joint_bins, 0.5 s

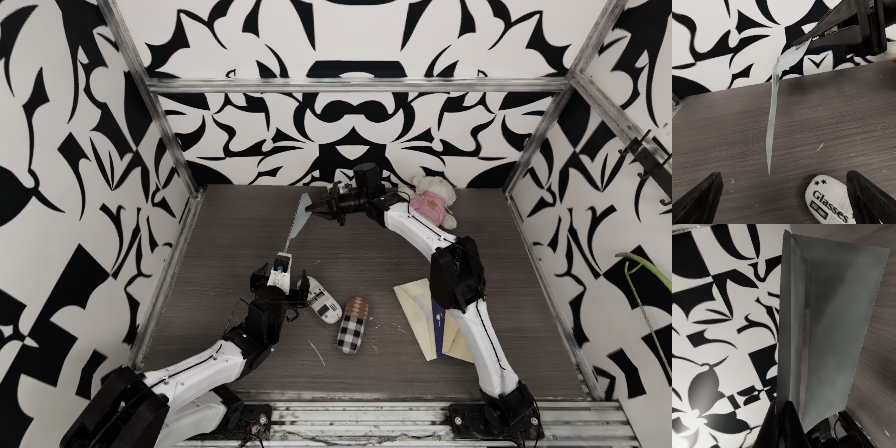R joints 30 145 130 -14 -56 82, 487 128 196, 2 96 -27, -28 -25 -92, 1. L joints -34 63 17 30 -28 0, 313 187 158, 96 -9 -27, -13 -98 -14, 88. Camera -123 66 904, 62 -1 -78, 0 -100 1

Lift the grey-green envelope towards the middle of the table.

128 128 128 128 128 128 0 128 128 128 128 128 128 255
